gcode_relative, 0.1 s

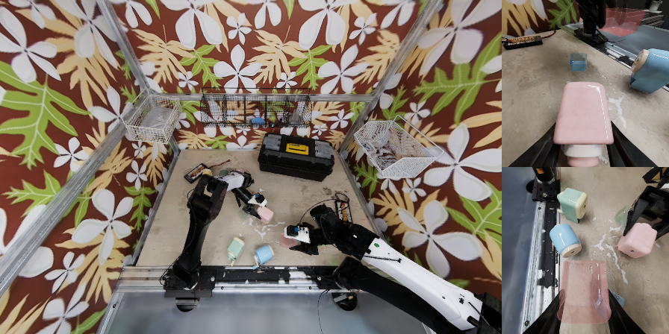R 116 -103 119, 5 66 -75, 100 -9 -1, 53. L 264 4 47, -54 -71 -45, -80 60 2, 54. Camera -44 63 795, 63 0 -78, 0 -100 0

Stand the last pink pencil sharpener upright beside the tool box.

T1 G91 G1 X0.0 Y0.0 Z0.0 A0.0 B0.0 C0.0 S11.9
T2 G91 G1 X-0.4 Y0.0 Z10.3 A0.0 B0.0 C0.0 S13.1
